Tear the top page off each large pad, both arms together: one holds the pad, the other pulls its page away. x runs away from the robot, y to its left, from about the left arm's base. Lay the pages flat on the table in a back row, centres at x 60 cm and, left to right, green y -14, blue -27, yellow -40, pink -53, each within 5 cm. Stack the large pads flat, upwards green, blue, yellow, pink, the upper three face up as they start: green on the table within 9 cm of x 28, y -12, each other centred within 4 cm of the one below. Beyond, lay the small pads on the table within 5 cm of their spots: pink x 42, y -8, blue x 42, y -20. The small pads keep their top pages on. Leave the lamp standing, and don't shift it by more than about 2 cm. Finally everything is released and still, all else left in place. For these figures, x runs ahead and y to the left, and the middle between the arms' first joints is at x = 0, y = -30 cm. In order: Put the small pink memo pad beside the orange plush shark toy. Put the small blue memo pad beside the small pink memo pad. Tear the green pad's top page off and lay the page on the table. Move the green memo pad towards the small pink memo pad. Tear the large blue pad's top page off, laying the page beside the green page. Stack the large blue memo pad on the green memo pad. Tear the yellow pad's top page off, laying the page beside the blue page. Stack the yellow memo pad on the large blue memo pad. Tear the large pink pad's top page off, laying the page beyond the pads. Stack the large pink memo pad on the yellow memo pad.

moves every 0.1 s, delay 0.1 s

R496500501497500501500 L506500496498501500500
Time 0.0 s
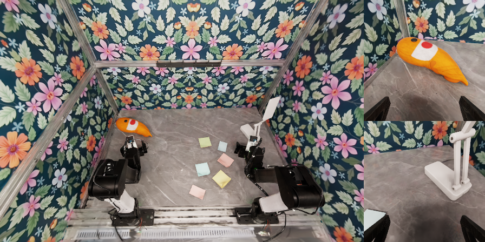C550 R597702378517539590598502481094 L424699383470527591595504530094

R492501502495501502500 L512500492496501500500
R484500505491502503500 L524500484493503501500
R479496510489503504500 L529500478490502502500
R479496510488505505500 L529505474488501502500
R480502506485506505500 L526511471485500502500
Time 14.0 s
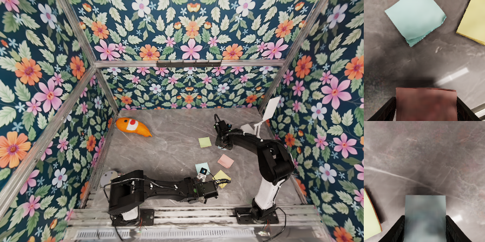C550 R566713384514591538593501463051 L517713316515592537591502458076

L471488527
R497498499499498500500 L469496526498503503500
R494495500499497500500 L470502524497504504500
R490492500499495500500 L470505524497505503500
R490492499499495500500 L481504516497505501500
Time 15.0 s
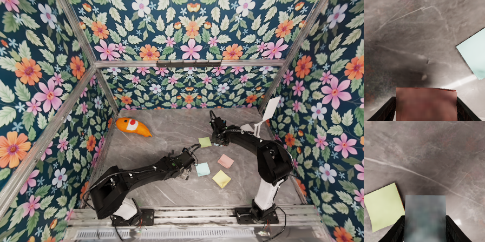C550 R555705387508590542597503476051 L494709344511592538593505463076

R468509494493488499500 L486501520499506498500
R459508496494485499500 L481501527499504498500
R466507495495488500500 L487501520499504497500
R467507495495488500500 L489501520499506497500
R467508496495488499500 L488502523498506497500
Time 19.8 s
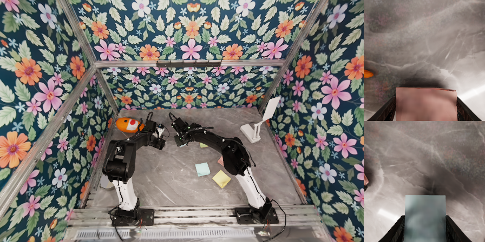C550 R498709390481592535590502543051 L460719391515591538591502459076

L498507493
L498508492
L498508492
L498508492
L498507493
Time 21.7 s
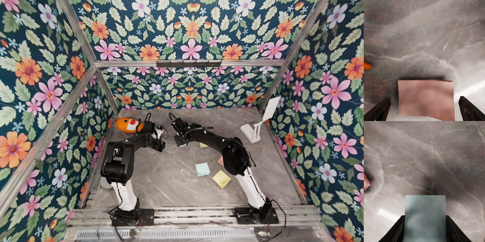C550 R498709390481592535590502543051 L458717388518591537590500456093

R493503500 L516470470513523489500
R486507501 L518479469514523489500
R487507501 L516484480513518491500
R484514497 L515483489514516492500
R485517495 L514481496515514493500
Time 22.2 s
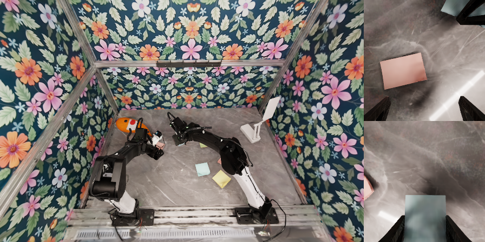C550 R495710392480591537590502544051 L461712374535585538579495439093

R483516496 L513482495514513494500
R485515496 L512482495513511494500
R488512496 L511482498513510495500
R492511497 L509483500512508495500
R495511497 L508483501511507495500
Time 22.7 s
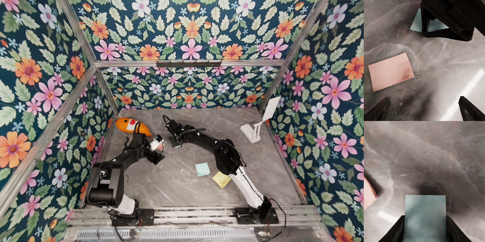C550 R489715392481591536590502544051 L463711370544580541571496430093

R496512497 L508484501510507496500
R496512497 L508484500510507496500
R495511497 L507484502509506497500
R495510497 L506485504508504497500
R495509497 L505485506507503497500
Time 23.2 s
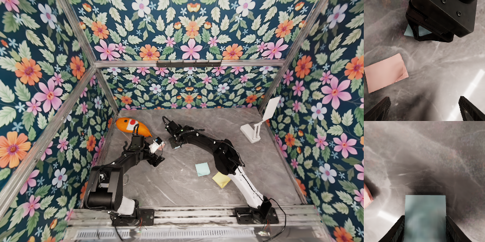C550 R489717391481592536590501544051 L464710368548576543568498427093

R496509497 L505486506506503498500
R497509496500501500509 L505486505506503498500
R497509496 L505486505506503498500
R498510496 L504487505505502498500
R499509496 L503491504504502499500
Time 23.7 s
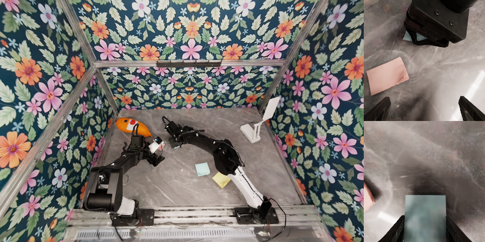C550 R488717391481591536590501544051 L465708368550574545567499426093

R499507497 L502495503
R500504499499501499521 L501497503
R500501500500501500521 L501497502
R500498501500500500512 L501497502
L500498502
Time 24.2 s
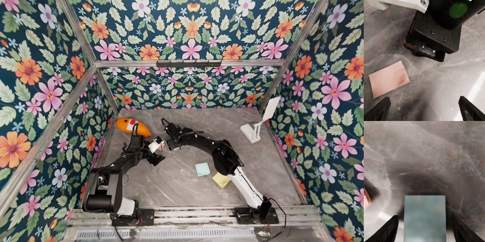C550 R488719391482591536590501543072 L465707369551573545566500425093

L500498502
L500498502
hold
hold
hold
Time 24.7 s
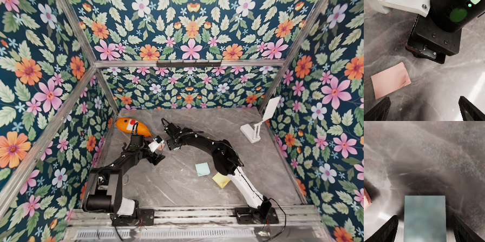C550 R488719391482591536590501543072 L465707369551573546566501425093

hold
hold
hold
hold
R500492500500501501522
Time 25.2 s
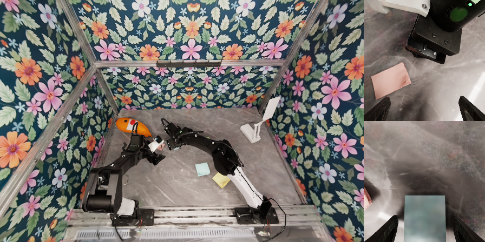C550 R488719391482592536590501543072 L465707369551573546566501425093

R500485500499502501522
R503473500497507502511
R506464500495512504500
R515468497491518505500
R525476494488522505500
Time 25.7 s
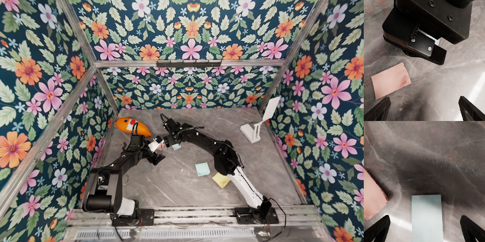C550 R486707392480591537593506536094 L465707369551573546566501425093

R535488492486525504500
R541488494486527504500
R542485495488528506500
R541479494489528507500
R540475494491528508500
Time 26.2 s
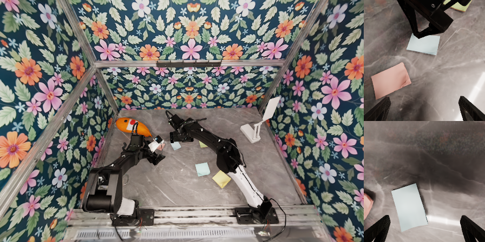C550 R498709390487596527599511508094 L465707369551573546566501425093

R537475496493528509500
R538480495493528508500
R538484495493528507500
R537485496493528506500
R537485496493528506500
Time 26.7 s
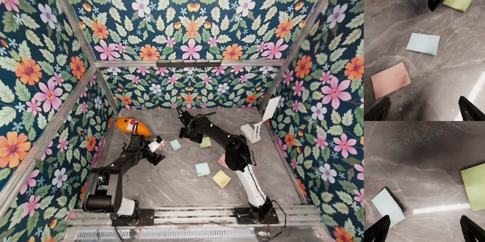C550 R514706390490598520594516471094 L465707369551573546566501425093

R538485495493528505500
R539485494493528505500
R539486493494528504500
R539486492494528504500
R539487492494528503500
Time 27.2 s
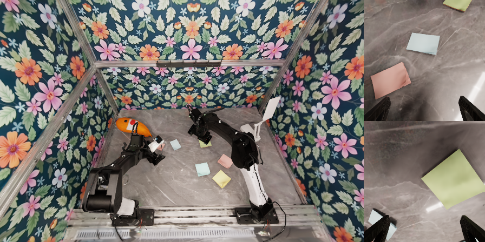C550 R528707390492599514578515440094 L465707369551573546566501425093

R539487492494528503500
R539489492493528502500
R539491491493528501500
R536492490493528501500
R534494488493529500500
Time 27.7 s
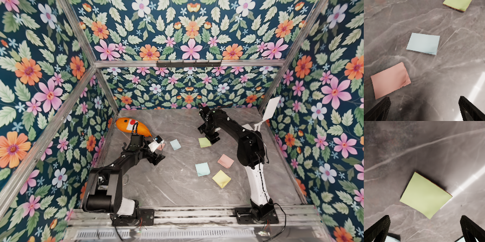C550 R542707391495600508554510416094 L465707369551573546566501425093

R527495488494529500500
R522495489494529499500
R515497489495525499500
R511499489495521499500
R508500490496515499500
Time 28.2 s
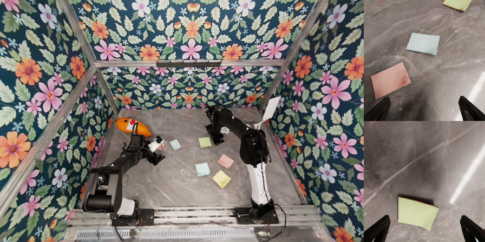C550 R549709390497600504527505404094 L465707369551573546566501425093

R507501491496510499500
R506501491496506499500 L507499502499502499500
R506501490496504499500 L514498505499504499500
R506501490496503499500 L527498511500507497500
R506501490496503499500 L537500514499509496500
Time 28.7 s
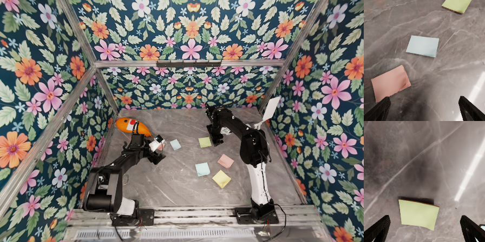C550 R550709390497600504519505402094 L469705371553572544563501422093

R506501490496502498500 L538502515499510496500
R505501491497502498500 L539499517500509495500
R504501493 L541497519501509493500
R503500496 L544497519500510492500
R502497499 L545499519500510492500
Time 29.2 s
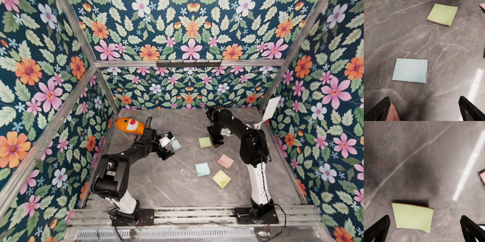C550 R550710387498600500517501401094 L484706377561571536551500414093

R501496501 L545499518500510492500
R500496501 L545499517500510492500
R500496501 L546499517501511491500
R501496501 L546499517501511491500
R501496501 L545500516501511491500
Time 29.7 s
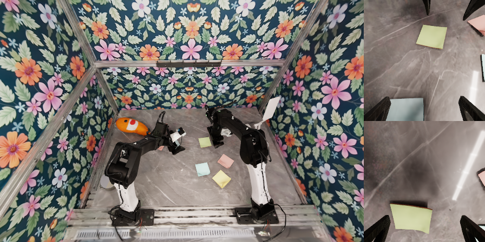C550 R551710387498600500517501401094 L502706384570566528538499407093

R501496501 L545501516501510491500
R500496501 L544502515501510491500
R500497501 L541503513500510491500
L531503509499507493500
L525504507499507493500
